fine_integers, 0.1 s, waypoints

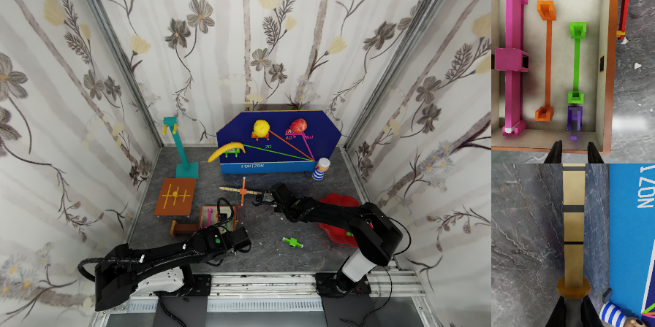R 349 -87 81, 69 4 -72, 72 -12 68, 14. L 130 157 83, 36 0 -93, 0 -100 0, 24. Camera -119 86 912, 63 -2 -78, -1 -100 1
34934,-8741,8104,18941,17022,7956,1358,13003,15732,8262,-30849,22,-5683,2390

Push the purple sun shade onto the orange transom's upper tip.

34907,-8766,8077,18971,17005,7893,0,13335,15805,5872,-30869,458,-5500,2438
